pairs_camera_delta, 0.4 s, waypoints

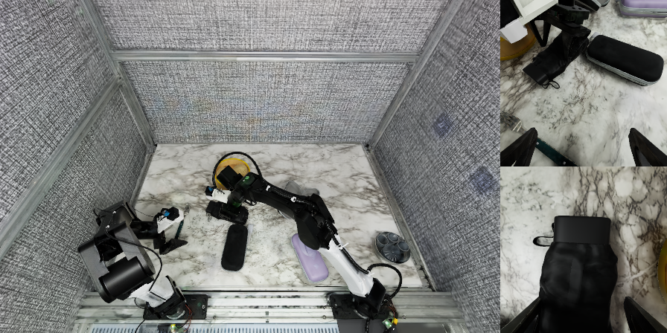R -94 174 945, -39 50 77, 26 -75 62, 78. L -245 228 812, 74 18 65, 35 72 -60, 91. Camera 877, 0 -64 -77

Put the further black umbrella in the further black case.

R: position x=-1 y=+11 z=+9 rotation rx=+0.4 ry=+0.2 rz=-0.2 | L: position x=+0 y=+0 z=+0 rotation rx=+0.1 ry=+0.0 rz=-0.1 grip=+1
